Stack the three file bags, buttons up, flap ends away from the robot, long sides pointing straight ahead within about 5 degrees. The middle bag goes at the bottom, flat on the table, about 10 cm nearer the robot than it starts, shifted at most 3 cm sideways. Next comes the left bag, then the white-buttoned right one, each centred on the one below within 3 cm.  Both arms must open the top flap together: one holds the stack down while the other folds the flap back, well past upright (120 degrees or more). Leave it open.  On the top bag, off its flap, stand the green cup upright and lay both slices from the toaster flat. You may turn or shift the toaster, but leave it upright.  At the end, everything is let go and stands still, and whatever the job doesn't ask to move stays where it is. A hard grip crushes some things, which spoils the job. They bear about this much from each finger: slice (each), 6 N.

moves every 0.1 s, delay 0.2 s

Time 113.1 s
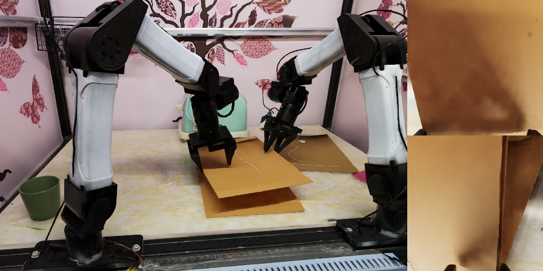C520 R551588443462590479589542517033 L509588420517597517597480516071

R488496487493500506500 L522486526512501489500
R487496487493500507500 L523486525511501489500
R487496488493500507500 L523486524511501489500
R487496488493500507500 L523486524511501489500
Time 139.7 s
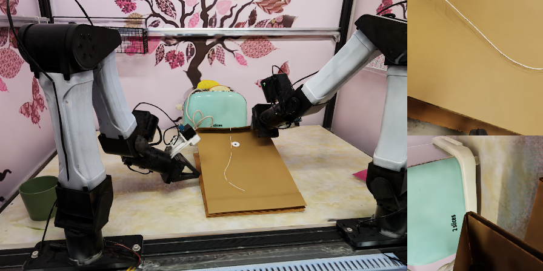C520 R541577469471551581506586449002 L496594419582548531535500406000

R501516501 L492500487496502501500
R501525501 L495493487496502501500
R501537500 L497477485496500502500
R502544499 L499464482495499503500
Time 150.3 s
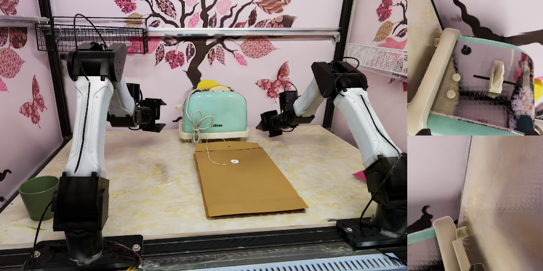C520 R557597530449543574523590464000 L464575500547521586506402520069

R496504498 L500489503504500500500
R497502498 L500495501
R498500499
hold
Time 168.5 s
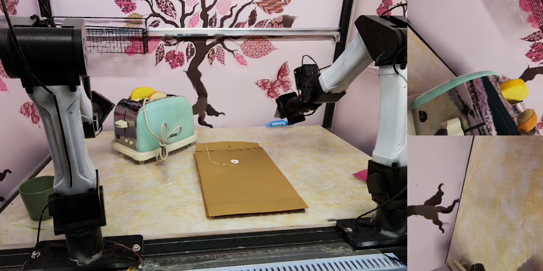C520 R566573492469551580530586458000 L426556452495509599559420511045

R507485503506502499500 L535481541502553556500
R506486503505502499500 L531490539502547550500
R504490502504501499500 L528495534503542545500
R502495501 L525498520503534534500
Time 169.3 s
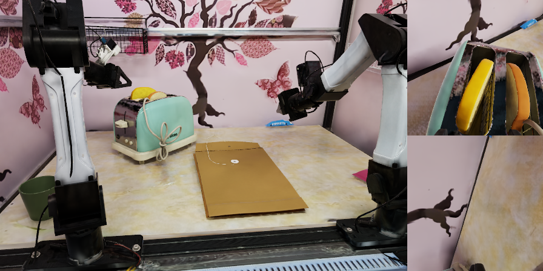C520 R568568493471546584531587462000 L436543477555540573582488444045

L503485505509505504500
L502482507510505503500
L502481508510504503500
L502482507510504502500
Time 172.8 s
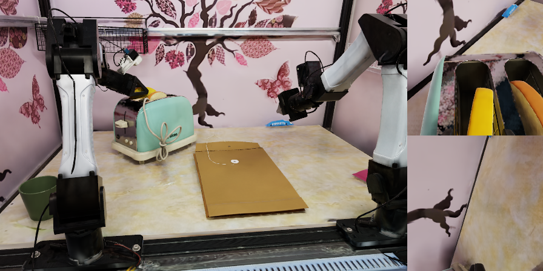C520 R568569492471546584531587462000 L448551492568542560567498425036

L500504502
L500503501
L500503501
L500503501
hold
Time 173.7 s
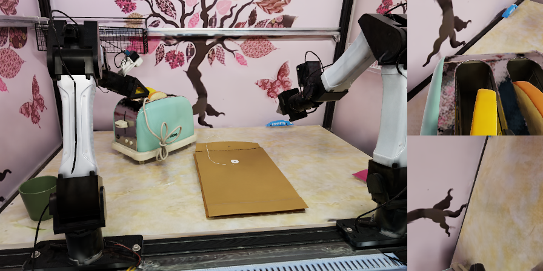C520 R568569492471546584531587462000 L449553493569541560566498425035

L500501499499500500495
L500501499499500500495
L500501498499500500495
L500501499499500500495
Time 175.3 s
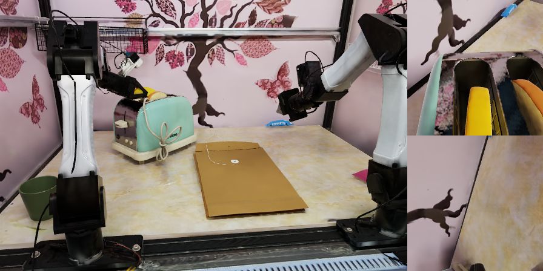C520 R568569492471546584531587462000 L449553492569542559566497425012

hold
hold
hold
hold
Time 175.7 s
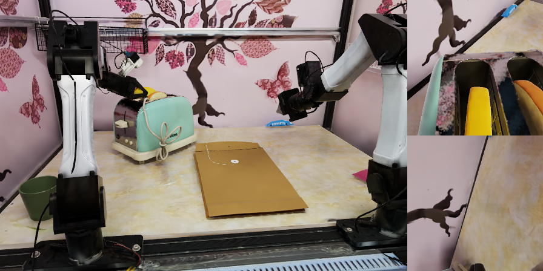C520 R568569492471546584531587462000 L449553493569541560566498425012

hold
L499494499501500499500
L499489499
L497475498503500497500
L497461497504500495500
L497442495507501493500
L496424493510501491500
L496416491512502491500
L497418489511503490500
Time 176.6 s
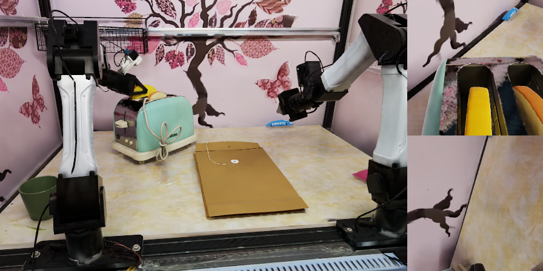C520 R568569492471546584531587462000 L448549493569540561568496426012

L500435490509504491500
L501452490506504493500
L502468491504504495500
L502473493504504496500
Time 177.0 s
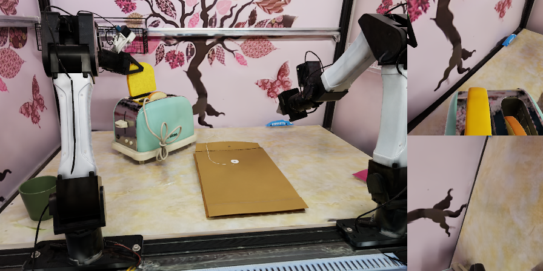C520 R568569492471546584531587462000 L447532493570531565569498427012

L502476493504504497500
L501477493504504497500
L501479493504504497500
L501480493504504498500
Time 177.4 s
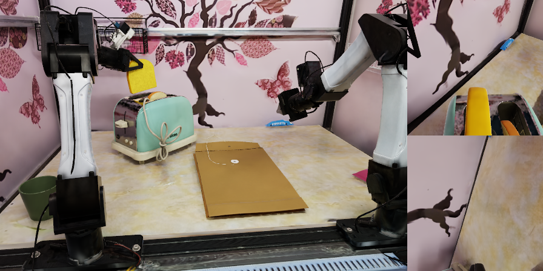C520 R568569492471546584531587462000 L447530492570529565568496427012

L501483494504503498500
L502487496503502499500
L502493497
L501495499
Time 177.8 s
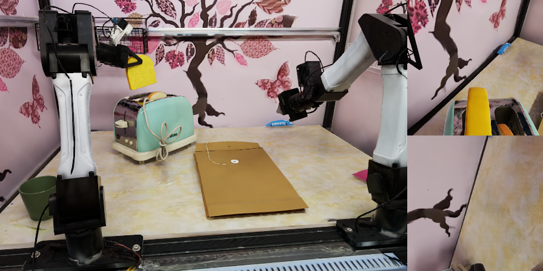C520 R568569492471546584531587462000 L446526492572527564567497426012

L500496500
L500497500
L500498500
hold
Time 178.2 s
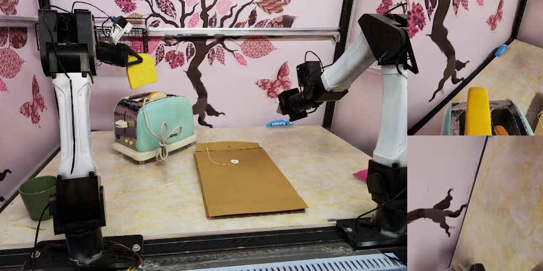C520 R568569492471546584531587462000 L447525491573525563566496425012

hold
L499502501
L499503502
L499503501
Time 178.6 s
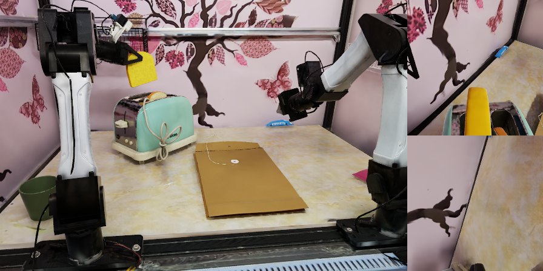C520 R568569492471546584531587462000 L447523491573525563566498425012

L500503501
L500503501
L499503501
L499503501
L500503501
L499503501
L499503501
L504503499502501502500
L509502496505502504500
L523501489512506509500
L534497482519509515500
L554491473530515522500
L565486468538518527500
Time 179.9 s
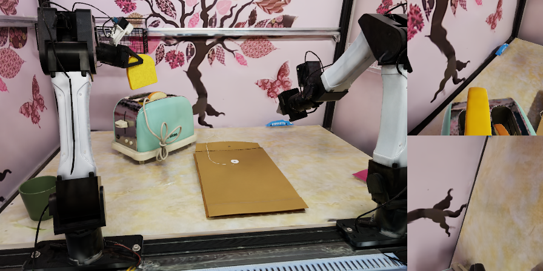C520 R568569492471546584531587462000 L449526489574525563564502424012

L570490465543520531500
L570494465546520532500
L569507466546519532500
L569519466545518532500
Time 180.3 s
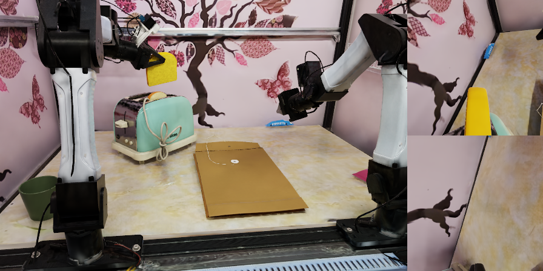C520 R568569492471546584531587462000 L468523479579525557547535419012

L566534469541516529500
L562542472538514526500
L555552477533510522500
L551557480529508519500
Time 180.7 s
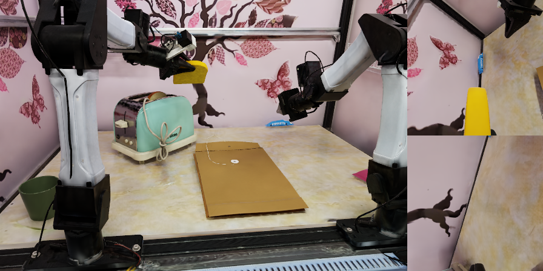C520 R568569492471546584531587462000 L492527466583527548513575435012

L548559482527506516500
L547557484526505514500
L547559485525505512500
L547564487524505512500
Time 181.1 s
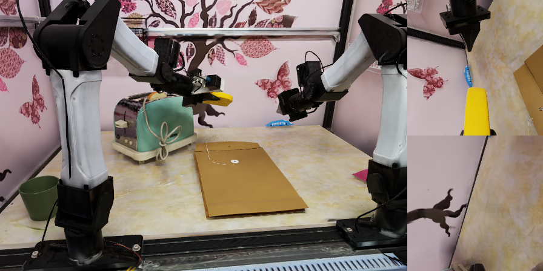C520 R568569492471546584531587462000 L514550454584534542485589458012

L545567488521504512500
L543565488521504511500
L531555494518502508500
L520548498515501505500
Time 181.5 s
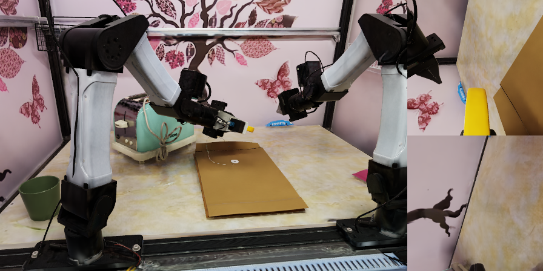C520 R568569492471546584531587462000 L530571446583537541470593477012

L509539502510499502500
L503533504507499501500
L502527502505499500500
L501525501503499500500
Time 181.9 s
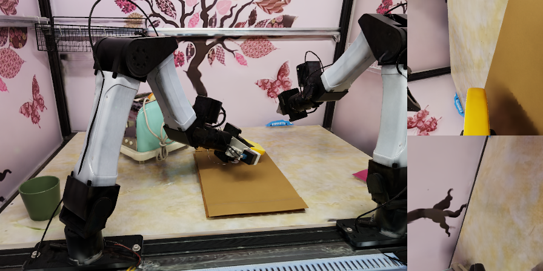C520 R568569492471546584531587462000 L537585443583538542464592488012

L500520499
L499515498
L499512497
L499513497
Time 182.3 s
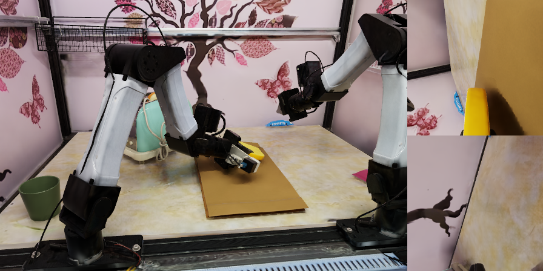C520 R568569492471546584531587462000 L537590445582535545465593491012

L499514496
L499515496
L499514496
L500510497
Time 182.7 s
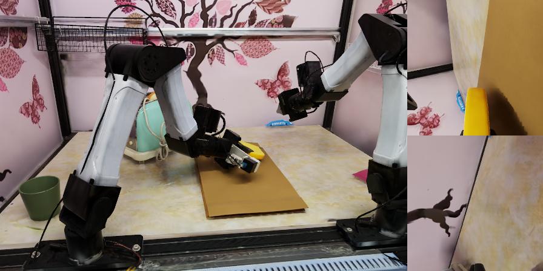C520 R568569492471546584531587462000 L537590445582534545466594492012

L500506498
L500504498
L499504498
L500503499
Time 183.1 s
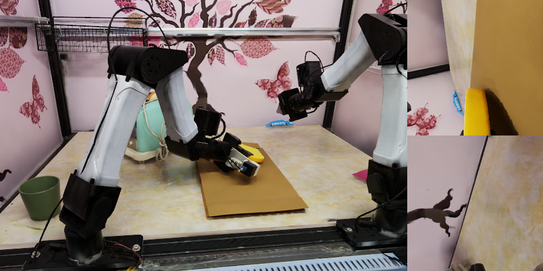C520 R568569492471546584531587462000 L537592445582535545465593492012

L500502499
L500502499
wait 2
L500502500500500501519
L500503500500500501519
L500504499500500500510
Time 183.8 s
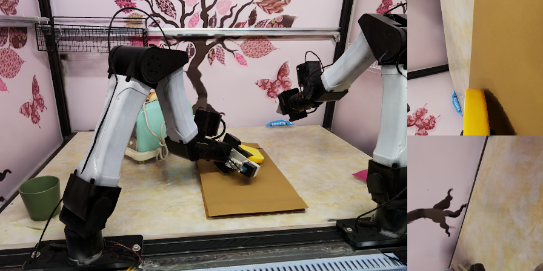C520 R568569492471546584531587462000 L537592444582536545464593491016

L501502498
L505500491
L509499483
L507486476
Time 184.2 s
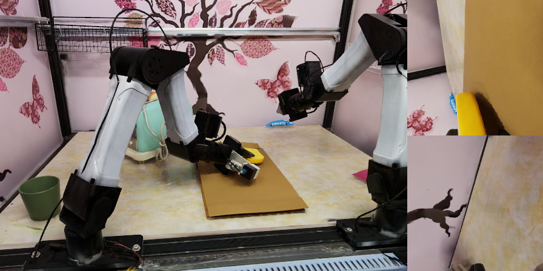C520 R568569492471546584531587462000 L537594443582537544463593491030

L503474472
L487448479495496497500
L475425490493493493500
L457415509484485484500
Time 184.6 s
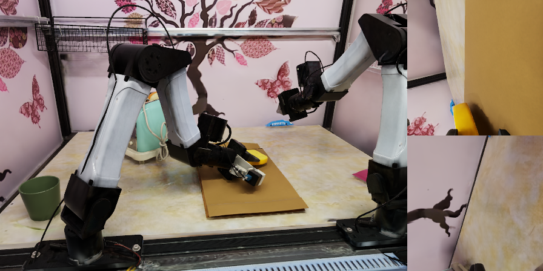C520 R568569492471546584531587462000 L539593434582539542461592491030

L441425521473479479500
L431445525462476476500
L431456523456476473500
L434454520454477470500
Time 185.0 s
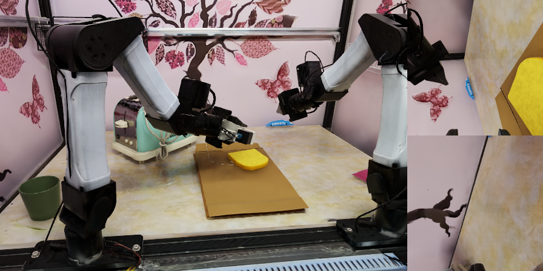C520 R568569492471546584531587462000 L529568436581531550476595481030

L436446521456477468500
L434443524458478467500
L432447523460478467500
L428460522461480469500
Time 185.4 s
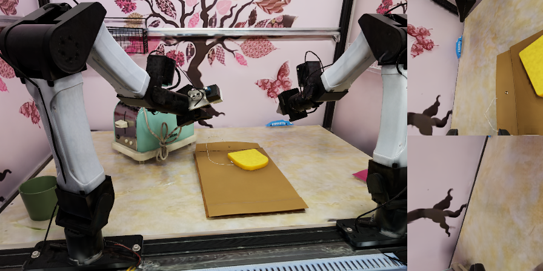C520 R568569492471546584531587462000 L505557446572534560511581442030

L428469520462482470500
L428480521465484472500
L428490523467486473500
L437496519471489476500
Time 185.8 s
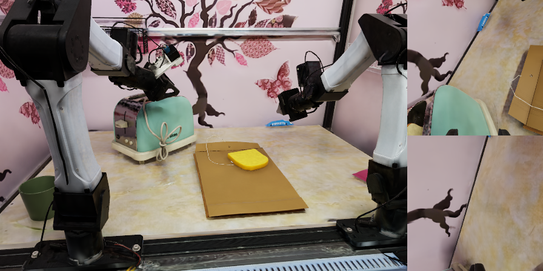C520 R568569492471546584531587462000 L479543458564535568550548428030

L445495515476491479500
L465491507484495484500
L478488502490497488500
L492488498495500492500
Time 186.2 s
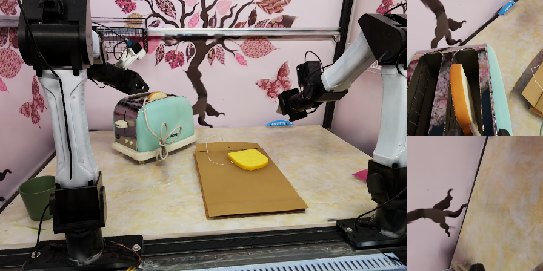C520 R568569492471546584531587462000 L452544469559543568572509431030

L498486497499501494500
L499485498501502496500
L499484498502501497500
L498484499503501498500
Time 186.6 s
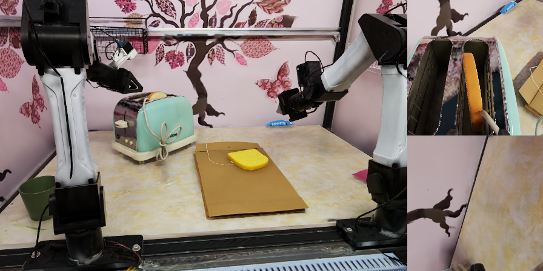C520 R568569492471546584531587462000 L449545469561544566574499433030

L498484499503501498500
L498485500503501499500
L499489499
L501495499
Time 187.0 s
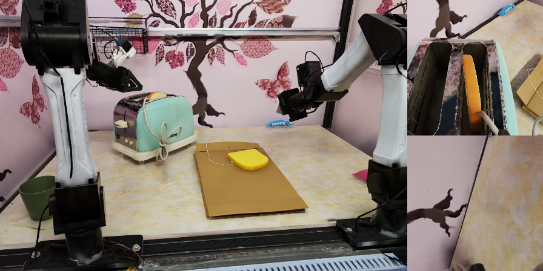C520 R568569492471546584531587462000 L448543469562543566574497433030

L501498499
hold
hold
L504501504501498500505
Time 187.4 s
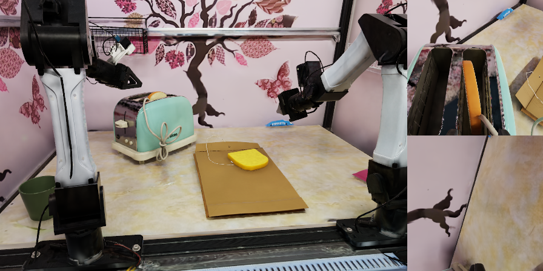C520 R568569492471546584531587462000 L448541469563542566573497432030

L507503509501497500505
L517509521501493501500
L525518531500489501500
L527526536500488501500
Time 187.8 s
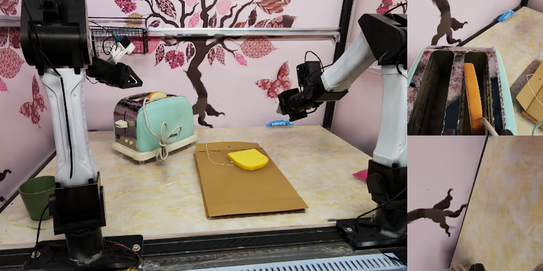C520 R568569492471546584531587462000 L448541469562541567574497433034

L522530540500486501500
L509531535499487501500
L503529528500489502500
L499524520501492502500
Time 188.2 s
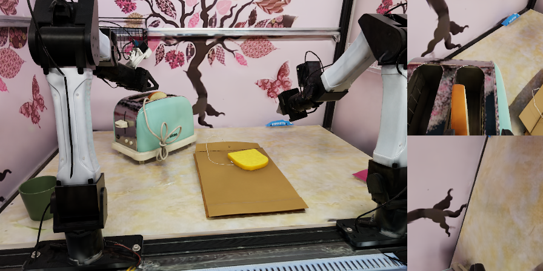C520 R568569492471546584531587462000 L460546478559541570577497437034

L501522516501494502500
L501519512500496502500
L500516508500497502500
L499514506500497501500
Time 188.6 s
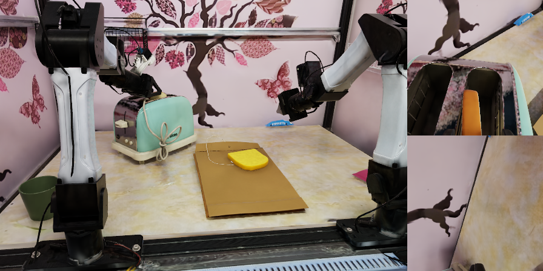C520 R568569492471546584531587462000 L460550483555541573581498441034

L499512505500497501500
L499513504499497501500
L499514503499497502500
L500513503498498501500
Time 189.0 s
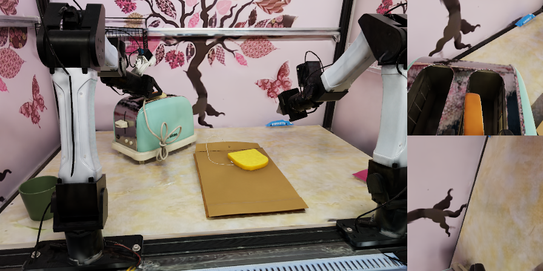C520 R568569492471546584531587462000 L461551484554540574581498442034

L501509502
L500506501
L500506500
L500506499
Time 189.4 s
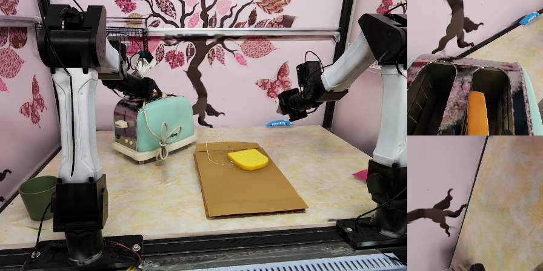C520 R568569492471546584531587462000 L460553485553541575582499443034

L500506499
L500506499
L499506499
L500505498
L500505499
L500505499
L500505499
L500505499
L500505499
L500505499
L500505499
L500502499498500500495
L500498499498500500495
L500498498498500500495
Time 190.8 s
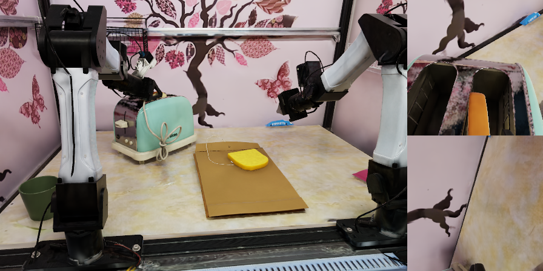C520 R568569492471546584531587462000 L460553485552540575582500443034

L501499497498500500495
L501499497499500500495
L501499497499501500495
L502499497499501500495
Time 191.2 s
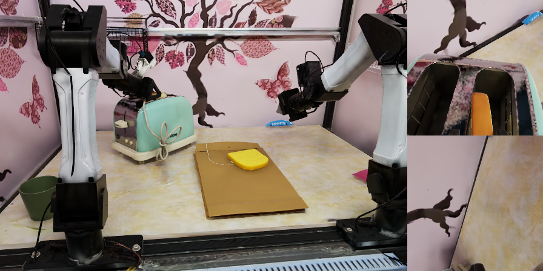C520 R568569492471546584531587462000 L460553486551541575583499444026

L502498497499501499495
L502499497499501499495
L502498497500501499495
L502498497500501500495
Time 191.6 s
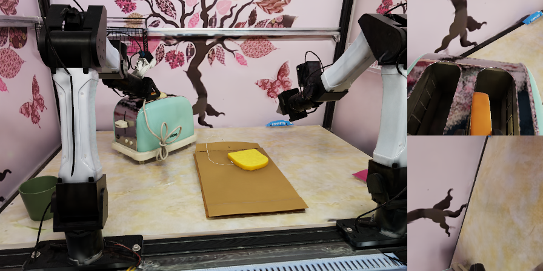C520 R568569492471546584531587462000 L460553486551542575583499444020

L502498497500501500495
L502498497
L502498497
L501497498
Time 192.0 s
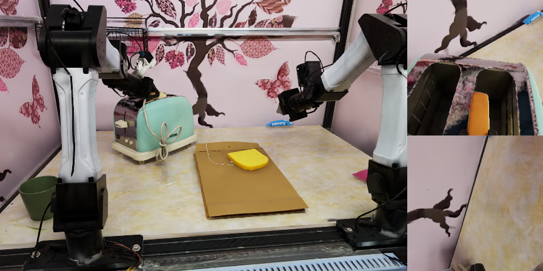C520 R568569492471546584531587462000 L460553485551542575583499444013

L500492501503501500500
L499492502504501500500
L499492502504501500500
L499492502504501500500
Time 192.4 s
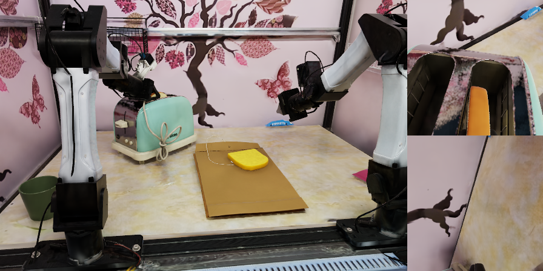C520 R568569492471546584531587462000 L461554484552544573583497444012

L500492502504501500500
L501492502504501500500
L501492501503501500500
L500493501503500500500
L500493502
L500493502
L500493501
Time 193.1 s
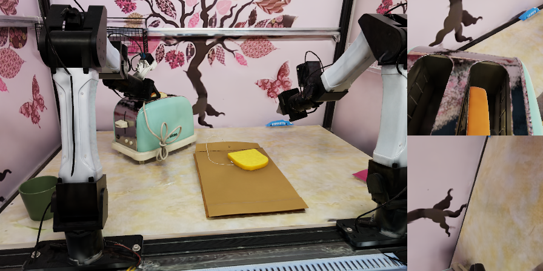C520 R568569492471546584531587462000 L461554484552544573582497443012

L499494501
L499494501
L499495501
L500495500
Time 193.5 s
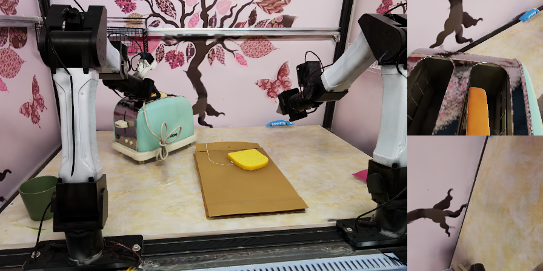C520 R568569492471546584531587462000 L461554485552543573582497443012

L500491500
L500487500
L500474500
L500461500
L500445500
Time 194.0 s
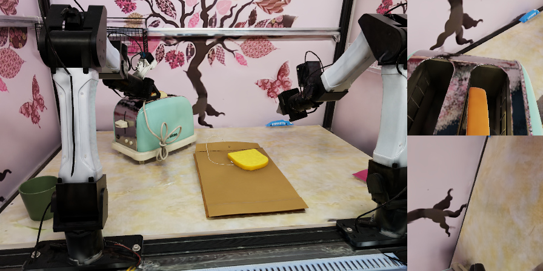C520 R568569492471546584531587462000 L461553485552543574582497443012

L500438498
L500444495
L500454494497500500500
L500473493494500500500
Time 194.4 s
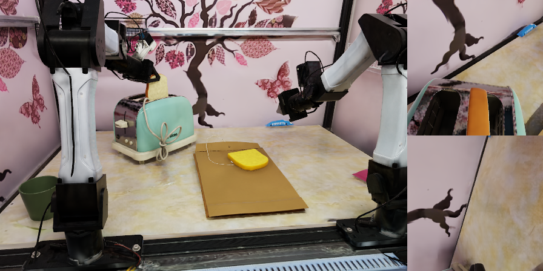C520 R568569492471546584531587462000 L461536486552539576582500443012

L500486494494500500500
L500500495493500500500
L500508497493500500500
L500508499495500500500
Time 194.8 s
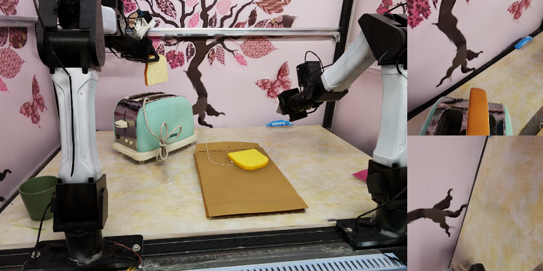C520 R568569492471546584531587462000 L461523485552538576582502443012

L500505501497500500500
L499504502
L499504502
L499503502
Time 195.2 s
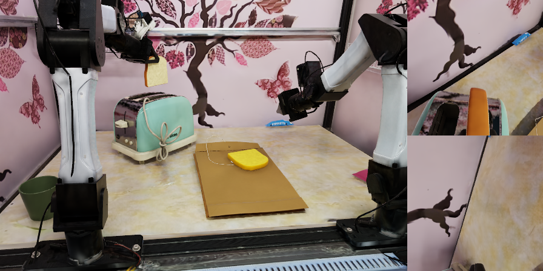C520 R568569492471546584531587462000 L461524484552541575582499443012

L500504503
L500505503
L500506502
L499504501
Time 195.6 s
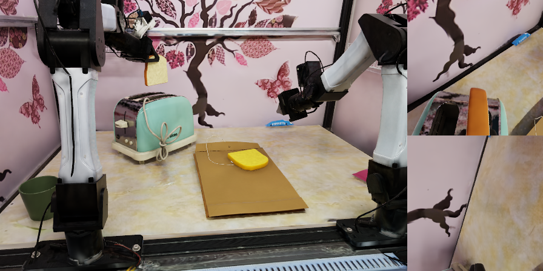C520 R568569492471546584531587462000 L461524484552541575582499443012

hold
hold
hold
L505499496503502502500
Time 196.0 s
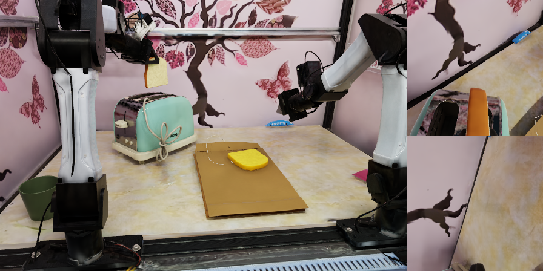C520 R568569492471546584531587462000 L461525485552542574582498443012

L509499492505504504500
L520498480512509510500
L531494467519514515500
L547483452530521522500
L554472446539526526500
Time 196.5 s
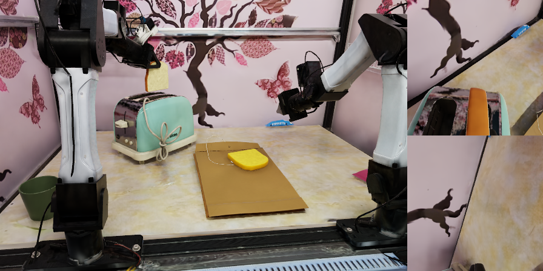C520 R568569492471546584531587462000 L462528484553543573581501441012

L557473443545529529500
L557478443546529530500
L558493442545529530500
L559504442544527530500
